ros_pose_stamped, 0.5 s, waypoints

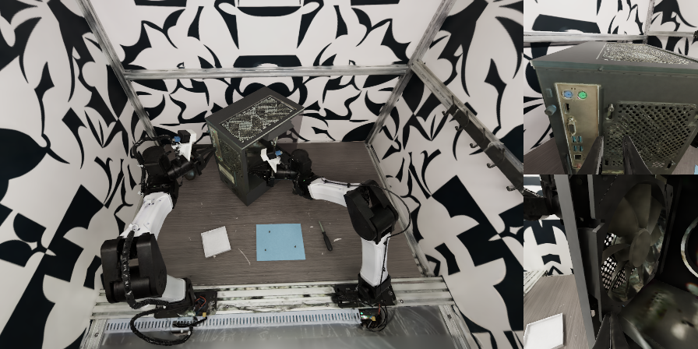R 396 77 240, 12 99 -2, 99 -12 0, 0. L 425 213 328, 65 -76 -3, -76 -65 6, 20. Camera -105 68 887, 60 -4 -80, -5 -100 1
right_pose: {position: {x: 0.3962, y: 0.0768, z: 0.2401}, orientation: {x: -0.534, y: -0.472, z: -0.524, w: 0.467}}
right_gripper: {position: 0.0000}
left_pose: {position: {x: 0.4254, y: 0.2127, z: 0.3276}, orientation: {x: 0.660, y: -0.281, z: 0.624, w: 0.308}}
left_gripper: {position: 0.0196}

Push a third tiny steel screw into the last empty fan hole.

right_pose: {position: {x: 0.3818, y: 0.0212, z: 0.2345}, orientation: {x: -0.530, y: -0.493, z: -0.506, w: 0.469}}
left_pose: {position: {x: 0.3538, y: 0.1665, z: 0.2843}, orientation: {x: 0.614, y: -0.361, z: 0.597, w: 0.369}}
left_gripper: {position: 0.0246}
